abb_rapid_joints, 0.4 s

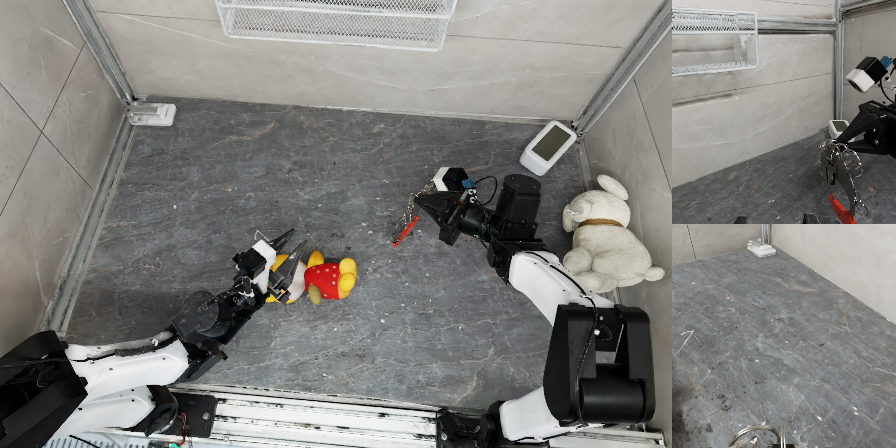R joints 3 94 49 16 -54 -25, 402 -151 173, 48 83 -29, 87 -50 1, 1. L joints -46 71 12 71 -10 8, 262 72 242, 79 -58 18, -58 -81 -9, 27. Camera -47 -12 924, 46 2 -89, 8 -100 1
T_ROB_R: MoveAbsJ [3.3,94.1,48.8,16.2,-53.6,-24.9], vmax, fine, tool0;
T_ROB_R: g_MoveTo 1.0;
T_ROB_L: MoveAbsJ [-46.1,71.1,12.1,70.5,-9.6,8.2], vmax, fine, tool0;
T_ROB_L: g_MoveTo 27.2;

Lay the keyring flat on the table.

T_ROB_R: MoveAbsJ [11.0,103.5,55.6,10.7,-46.0,-28.0], vmax, fine, tool0;
T_ROB_R: g_MoveTo 0.0;
T_ROB_L: g_MoveTo 28.1;
